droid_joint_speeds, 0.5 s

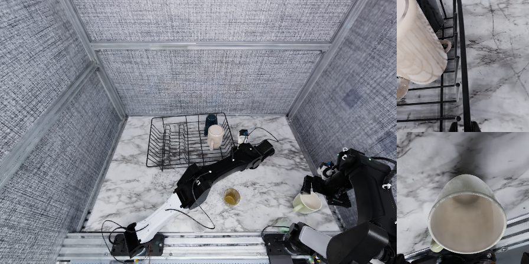R joints -34 70 58 -80 0 -11, 144 -400 148, -1 1 -100, -41 -91 0, 95. L joints -59 150 142 -61 -46 -50, 391 -121 112, 75 16 -64, 6 -98 -17, 11. Camera -61 65 795, 64 0 -77, 0 -100 0

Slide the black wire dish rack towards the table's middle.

[0.00, 0.00, 0.00, 0.00, 0.00, 0.00, 0.00, -0.03, 0.11, 0.21, -0.09, -0.02, -0.02, 1.00]
